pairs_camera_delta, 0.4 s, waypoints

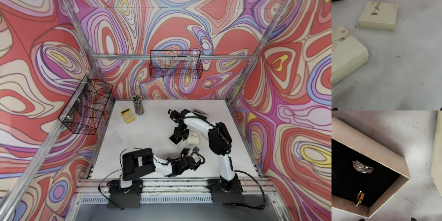R 107 210 904, -2 75 66, 97 16 -16, 41. L 193 299 829, 65 -17 74, 67 59 -45, 91. Camera 907, 0 -63 -78

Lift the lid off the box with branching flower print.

R: position x=+22 y=-14 z=-6 rotation rx=+6.0 ry=-14.8 rz=-18.1 grip=+11 | L: position x=+0 y=+0 z=+0 rotation rx=+0.0 ry=+0.1 rz=+0.0 grip=+1
